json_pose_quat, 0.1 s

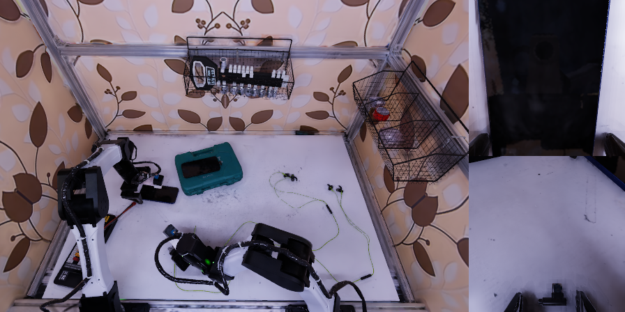R 211 155 13, 49 68 -55, 81 -58 0, 37. L 421 309 15, -4 -21 -98, -99 12 2, 87. Camera -118 -47 890, 64 0 -77, 1 -100 0
{"right": {"position": [0.211, 0.155, 0.013], "rotation": [0.216, -0.782, -0.404, -0.422], "gripper": 0.037}, "left": {"position": [0.421, 0.309, 0.015], "rotation": [0.085, 0.658, -0.745, 0.065], "gripper": 0.087}}

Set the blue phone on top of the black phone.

{"right": {"position": [0.211, 0.154, 0.008], "rotation": [0.211, -0.785, -0.406, -0.419]}, "left": {"position": [0.421, 0.308, 0.010], "rotation": [0.084, 0.657, -0.746, 0.063]}}
